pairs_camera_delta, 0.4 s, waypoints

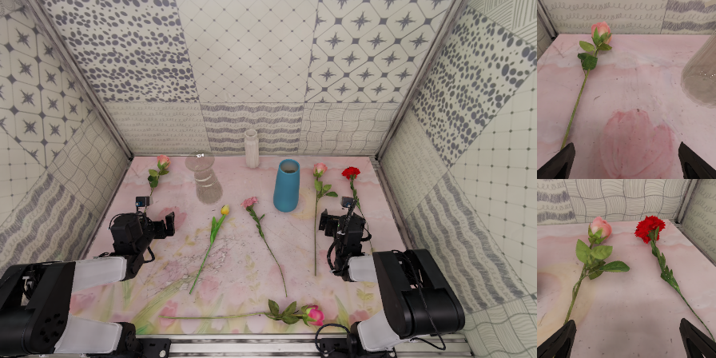R 251 125 837, 17 -46 87, 98 12 -13, 95. L -384 129 831, -4 -40 92, 100 -2 3, 95. Camera 800, 1 -63 -77

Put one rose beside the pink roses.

L: position x=+23 y=-2 z=-16 rotation rx=-4.4 ry=+0.6 rz=+4.6 grip=-59
